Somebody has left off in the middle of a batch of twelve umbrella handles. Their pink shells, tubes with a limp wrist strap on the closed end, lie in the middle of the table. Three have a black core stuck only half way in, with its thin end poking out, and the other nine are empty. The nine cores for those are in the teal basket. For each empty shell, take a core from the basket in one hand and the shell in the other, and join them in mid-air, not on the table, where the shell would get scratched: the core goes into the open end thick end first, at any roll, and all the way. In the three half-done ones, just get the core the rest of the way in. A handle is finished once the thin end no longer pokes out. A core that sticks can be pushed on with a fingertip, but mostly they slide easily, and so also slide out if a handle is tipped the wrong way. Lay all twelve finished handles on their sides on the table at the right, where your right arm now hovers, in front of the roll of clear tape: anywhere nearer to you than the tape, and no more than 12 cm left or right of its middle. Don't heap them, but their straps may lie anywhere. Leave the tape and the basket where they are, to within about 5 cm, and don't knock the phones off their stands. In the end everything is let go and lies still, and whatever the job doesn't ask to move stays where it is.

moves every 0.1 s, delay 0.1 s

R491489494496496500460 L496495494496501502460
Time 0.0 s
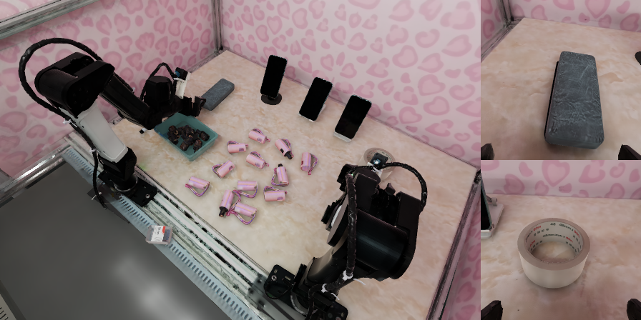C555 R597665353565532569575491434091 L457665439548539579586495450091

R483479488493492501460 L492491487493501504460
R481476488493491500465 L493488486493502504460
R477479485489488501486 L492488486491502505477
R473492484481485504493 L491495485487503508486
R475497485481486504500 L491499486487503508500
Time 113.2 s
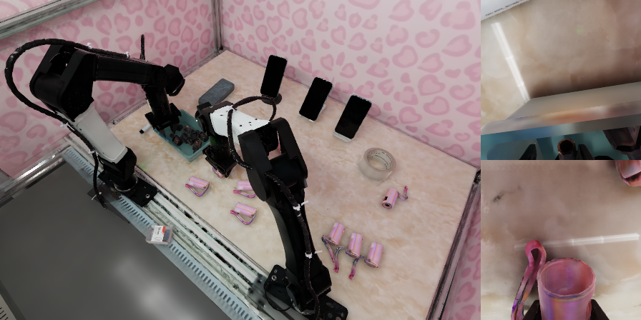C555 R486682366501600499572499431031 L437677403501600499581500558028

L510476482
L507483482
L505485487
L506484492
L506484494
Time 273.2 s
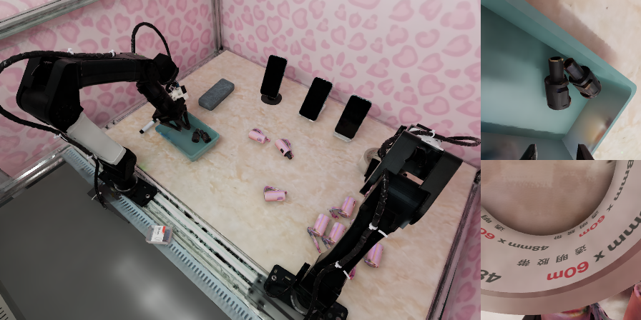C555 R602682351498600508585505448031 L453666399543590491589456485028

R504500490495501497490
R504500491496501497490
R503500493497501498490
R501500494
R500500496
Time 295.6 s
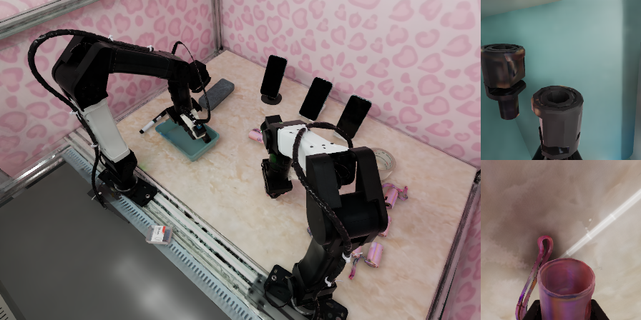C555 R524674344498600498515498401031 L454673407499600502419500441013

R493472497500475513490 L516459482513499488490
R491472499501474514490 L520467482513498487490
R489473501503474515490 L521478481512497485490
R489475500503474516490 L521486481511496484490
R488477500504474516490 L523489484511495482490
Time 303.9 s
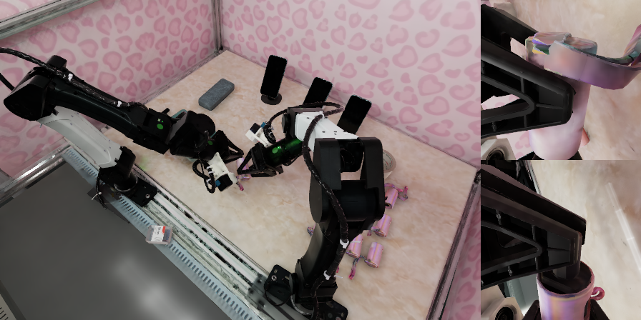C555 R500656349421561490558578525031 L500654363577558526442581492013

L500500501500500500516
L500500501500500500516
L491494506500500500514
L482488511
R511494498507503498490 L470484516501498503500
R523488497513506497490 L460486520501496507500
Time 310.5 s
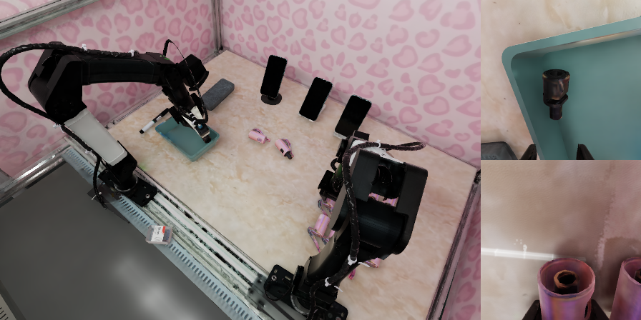C555 R568682339501600501585499448031 L463667404519597513419523446028

hold
R499498499500500501514
R499496499500500501509
R498478500500499501508
R498460502
R490451511502490500500
R481450517502483500500
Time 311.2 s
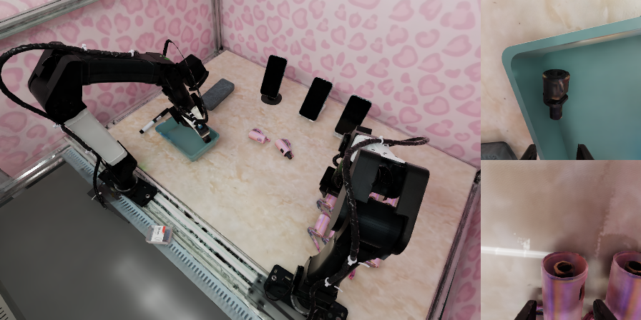C555 R568676341501600501585500448040 L463667404519597513419523446028

R470465521501476501500
R466480523500473501500
R467494522499473501500
R468502524498473501500
R471503526499473501500
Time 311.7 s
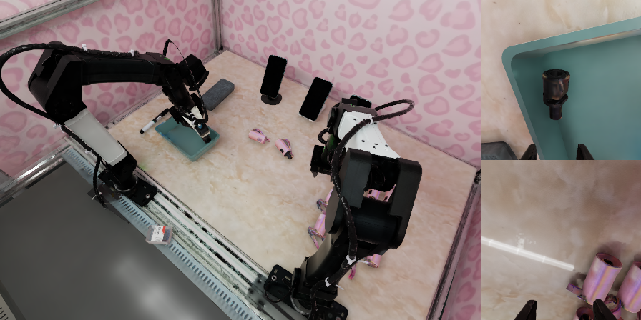C555 R559665352502600505596500473040 L463667404519597513419523446028

R472501528501472501500
R473500527502472501500
R473500527502472501500
R473501527502471501500
R474501527502471501500
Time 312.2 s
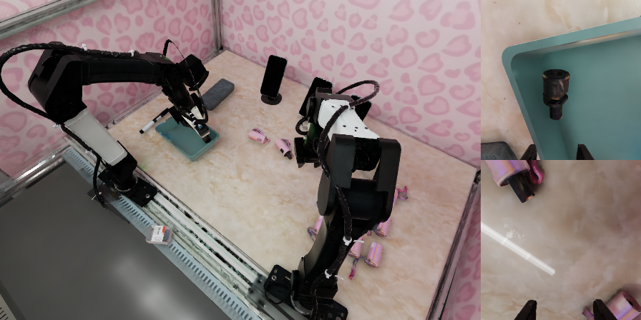C555 R549666363501600507600499505040 L463667404519597513419523446028

R473501527502471501500
R472501527502471501500
R471501526502470501500
R470502525501470501500
R470502525501470501500
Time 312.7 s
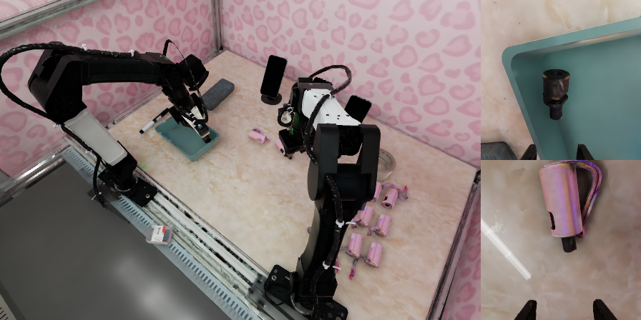C555 R539666376500599510592496540040 L463667404519597513419523446028

R469502526501470501500
R468502526501470502500
R467503526500470502500
R466503527500471502500
R467504524500473502500
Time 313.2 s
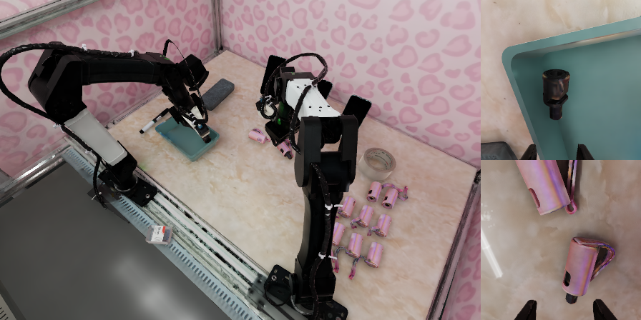C555 R529667390498599514573492568040 L463667404519597513419523446028

R472504516499478502500
R476503511498481502500
R479503508498485502500
R480503508498487502500
R482504504497488502500
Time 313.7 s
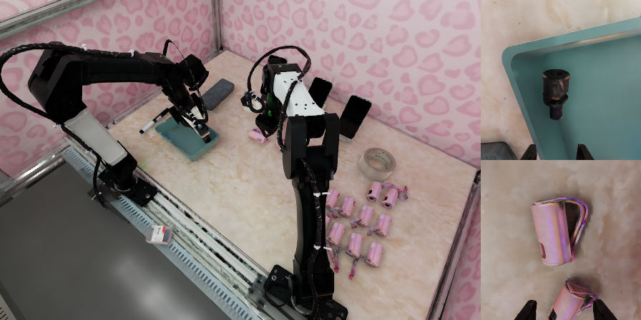C555 R523667398496599515560490580040 L463667404519597513419523446028

R483505503497490502500
R485505501497491502500
R485505500497492503500
R485504501497492503500
R485504501498492503500
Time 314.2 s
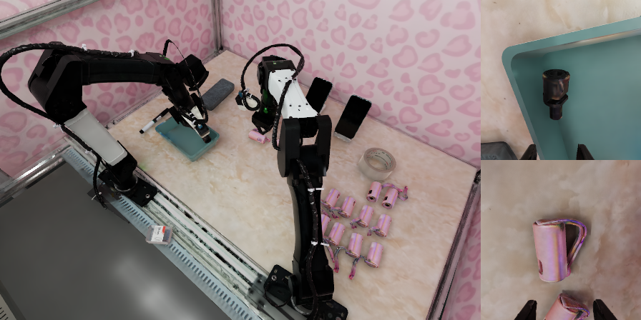C555 R520667401496599515553490584040 L463667404519597513419523446028

R486505500498493503500
R488505496497494503500
R489504496497495503500
R490504496497496503500
R490504496498496503500
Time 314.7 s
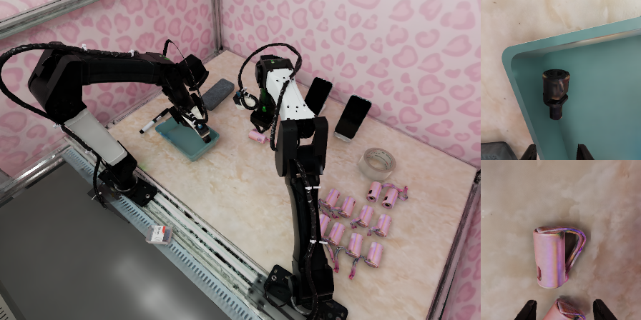C555 R519667402495599514550490586040 L463667404519597513419523446028

R490505496498497503500
R491505496498497503500
R494505497498498502500
R497505497
R500505498
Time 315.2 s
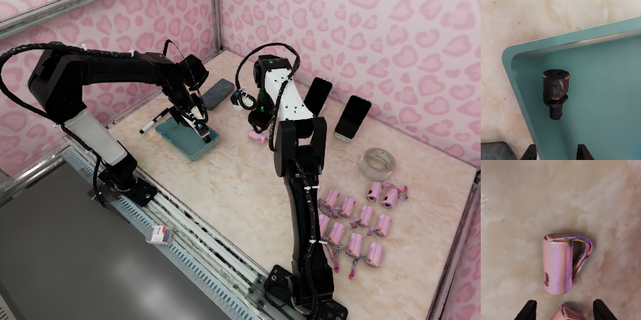C555 R516667402492599514548492588040 L463667404519597513419523446028

R501503498
R501502499
hold
hold
hold
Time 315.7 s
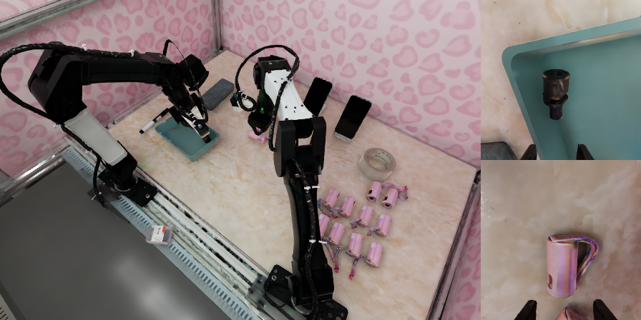C555 R516669401492599512547493588040 L463667404519597513419523446028

hold
R501499501 L507506491502500497505
L513512482504500494505
L511512483504499494500
L511517490503498495500
L511518502504496494500
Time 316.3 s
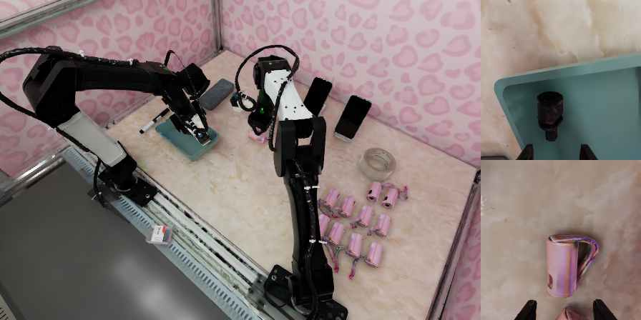C555 R516669401492599512547493588040 L465669398523596514418527449032

L511521503504497495500
L508517502502497497500
L508514504502498498500
L507514505
L504517503
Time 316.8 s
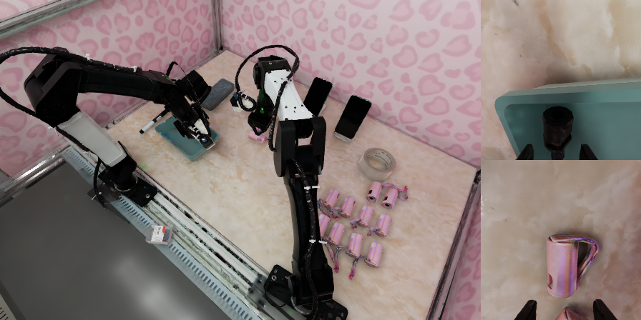C555 R516669401492599512547493588040 L469674399528594519421534449032

L503517501
L502515501
L502515501
L502516501
L501515500
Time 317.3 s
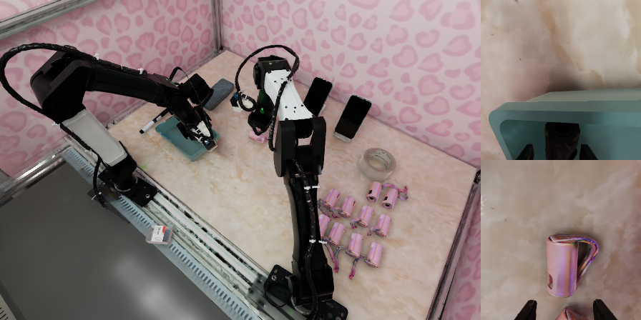C555 R516669401492599512547493588040 L470677400528594519421534449032

L500512499
L500509499
L499508499
L499508499
L499508498
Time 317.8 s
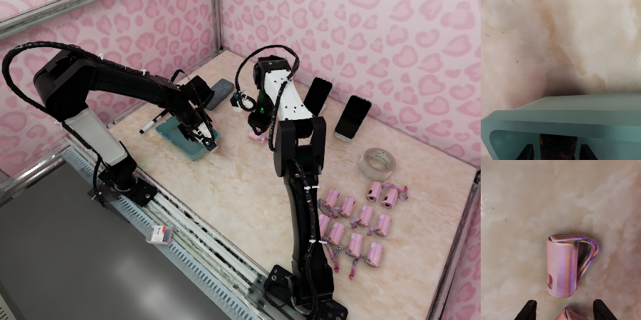C555 R516669401492599512547493588040 L470679401528594519421534449032

L499507498
L499504499
hold
hold
hold
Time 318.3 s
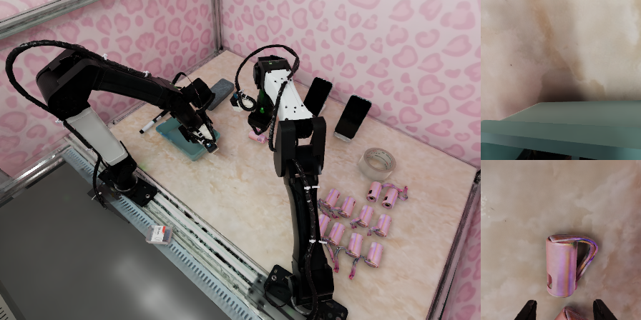C555 R516668401492599512547493588040 L470681400527594519422533448032

hold
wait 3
L499500499499500500467
L499501499499500500467
L497502498499500501476
L498501498499500501476
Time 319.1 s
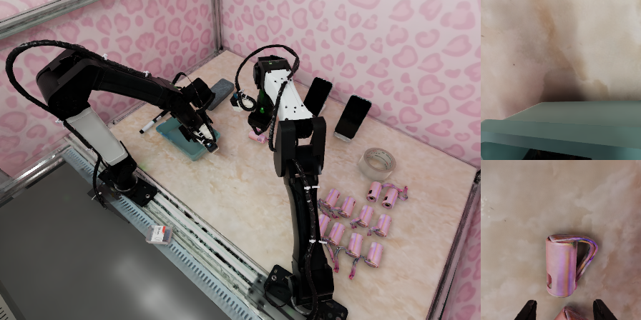C555 R516668401492599512547493588040 L471680401528594520422534448025

L498501498499500501476
L498501498
L497501498
L498501498
L498501498
L498501498
L498501499
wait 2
L496494496
L492488493
L490489491
L492491492
L496494496502500497490
L500494499502500497490
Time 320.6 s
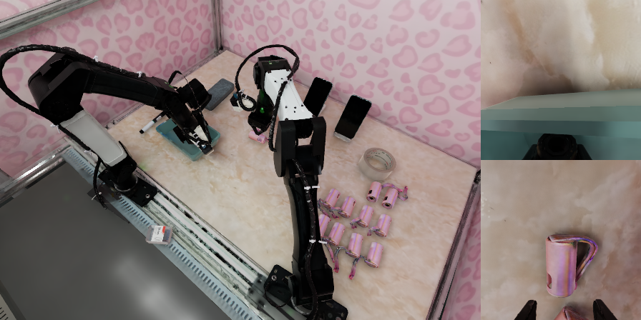C555 R516668401492599512547493588040 L466680397524596517421529446025

L504496502503500496490
L507497504504500495490
L507499504504500495490
L507499504503500495490
L507499504503500496490
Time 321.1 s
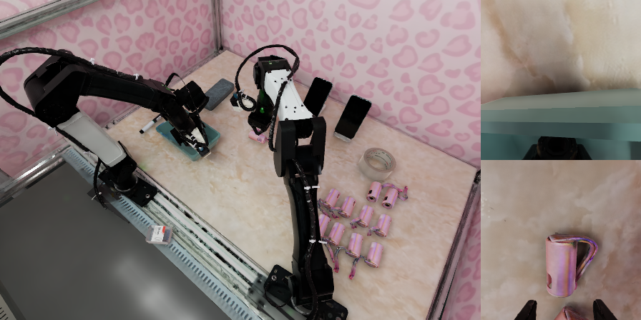C555 R516668401492599512547493588040 L464680395524596516421529446025

L507499504503500496490
L507499504503500496490
L507499504503500496490
L507499504502500496490
L507498504502500496490
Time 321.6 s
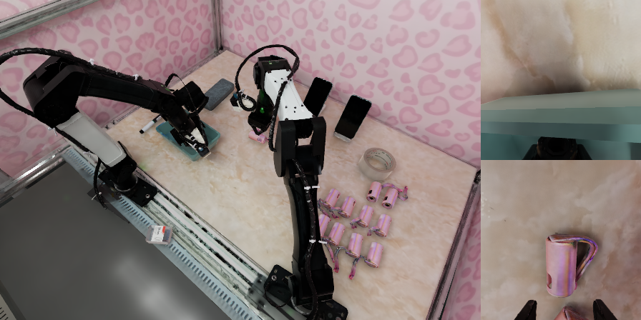C555 R516668401492599512547493588040 L464680395524596517421529446025

L507499504502500497490
L507498504502500497514
L507498504502500497509
L507485505502500497508
L507470507503500497500
L504462513500500502500
L501458519497500507500
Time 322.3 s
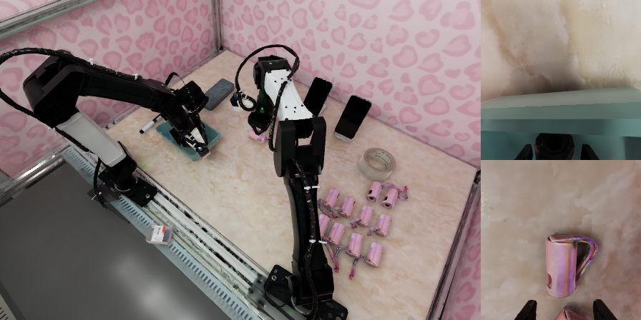C555 R516668401492599512547493588040 L464677396523596516421528446034

L494468521493500513500
L486482516490501516500
L483492508491502515500
L484493505492503512500
L487491506494503509500
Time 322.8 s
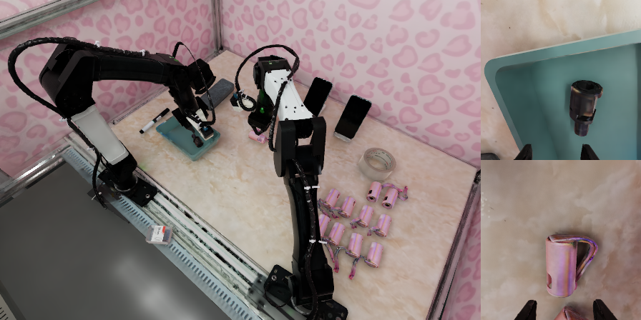C555 R516668401492599512547493588040 L463670403511599508419513443034

L490490510496503507500
L492491510497503506500
L493491509497503505500
L493491510497503505500
L494491510498502505500
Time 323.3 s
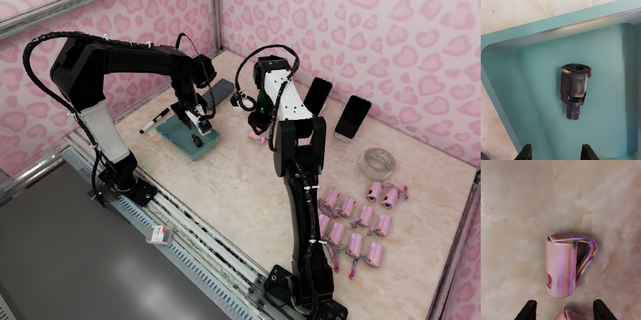C555 R516668401492599512547493588040 L461669405503600502418503443034

L496492508499502504500
L497493505500502502500
L497494504
L497494504
L498494505
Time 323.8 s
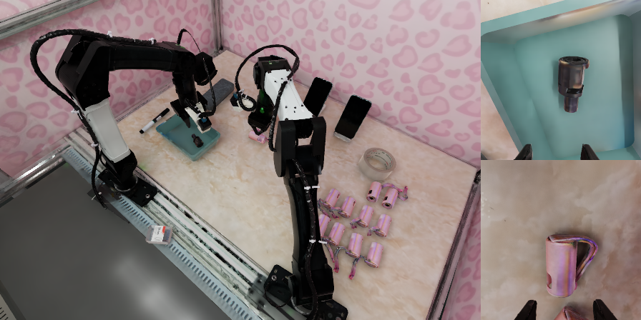C555 R516668401492599512547493588040 L460668406500600499418499443034

L498494505
L499494504
L500496503
L500498502
hold
